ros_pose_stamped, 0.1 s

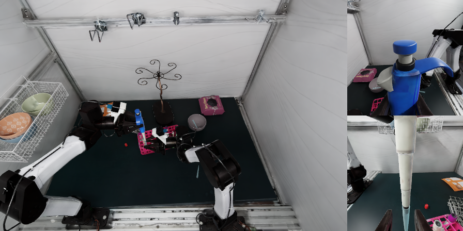R 291 50 177, -9 100 -1, 100 9 -1, 33. L 297 57 338, 10 -99 -3, -99 -10 -5, 32. Camera -112 -110 876, 64 5 -77, 6 -100 -1
right_pose: {position: {x: 0.2907, y: 0.0505, z: 0.1771}, orientation: {x: -0.482, y: -0.521, z: -0.472, w: 0.523}}
right_gripper: {position: 0.0334}
left_pose: {position: {x: 0.2970, y: 0.0574, z: 0.3378}, orientation: {x: 0.522, y: -0.493, z: 0.527, w: 0.454}}
left_gripper: {position: 0.0321}

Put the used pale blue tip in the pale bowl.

right_pose: {position: {x: 0.2906, y: 0.0495, z: 0.1808}, orientation: {x: -0.477, y: -0.524, z: -0.476, w: 0.521}}
right_gripper: {position: 0.0340}
left_pose: {position: {x: 0.2970, y: 0.0574, z: 0.3378}, orientation: {x: 0.522, y: -0.493, z: 0.528, w: 0.454}}
left_gripper: {position: 0.0000}
